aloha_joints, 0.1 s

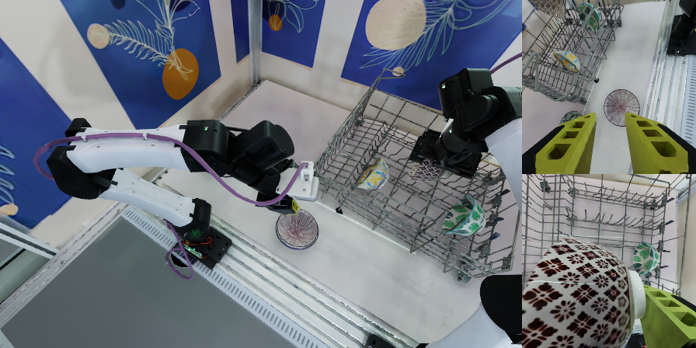R joints 31 107 118 -82 19 26, 377 -152 265, 43 -13 -89, -1 -99 14, 61. L joints -57 51 54 -49 0 20, 144 84 227, 37 -57 -73, -92 -32 -22, 34. Camera -129 6 708, 49 31 -82, 54 -84 0
[-0.991, 0.890, 0.939, -0.857, 0.004, 0.350, 0.36, 0.532, 1.865, 2.067, -1.434, 0.339, 0.460, 0.65]

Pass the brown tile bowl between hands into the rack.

[-0.938, 0.962, 0.968, -0.984, 0.008, 0.204, 0.36, 0.487, 1.963, 2.095, -1.500, 0.502, 0.421, 0.45]
